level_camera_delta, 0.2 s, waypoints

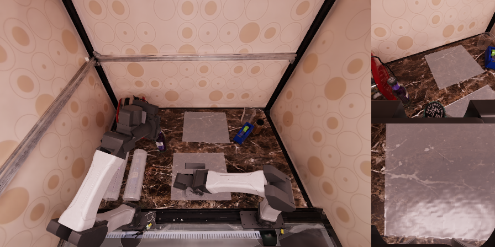R 31 824 229, -8 93 36, 100 8 0, 55. L -128 550 422, 35 51 79, 91 0 -41, 27. Camera 876, 0 77 64, 100 0 0

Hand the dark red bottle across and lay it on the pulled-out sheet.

R505490510511497503501 L500500500500500500473
